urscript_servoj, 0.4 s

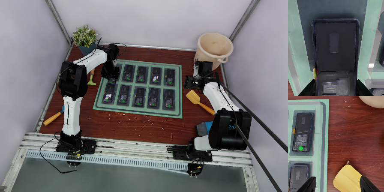R joints -1 82 55 -27 -1 2, 370 -309 122, 55 -1 -83, -4 -100 -2, 62. L joints -17 128 104 -63 -1 -15, 428 177 40, 5 0 -100, -5 -100 0, 52. Camera -147 -45 872, 48 1 -88, 6 -100 2
servoj([-0.0194, 1.4228, 0.9601, -0.4738, -0.0110, 0.0318]) # right
rq_move(75) # right
servoj([-0.3022, 2.2320, 1.8170, -1.0945, -0.0126, -0.2544]) # left
rq_move(105) # left

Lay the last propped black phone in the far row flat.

rq_move(76) # right
servoj([-0.3011, 2.2385, 1.8314, -1.1027, -0.0125, -0.2533]) # left
rq_move(116) # left
